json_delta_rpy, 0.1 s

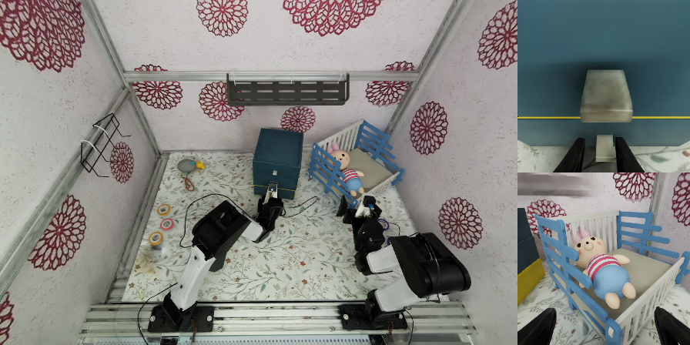R 357 -311 143, 99 -15 -4, -15 -99 -1, 94. L 453 -5 35, 93 -17 -34, -18 -98 -2, 29. Camera -116 62 882, 64 -1 -77, -1 -100 0

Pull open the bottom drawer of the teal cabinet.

{"left": {"position": {"x": -0.8, "y": -0.7, "z": 1.9}, "grip": 0.21}}
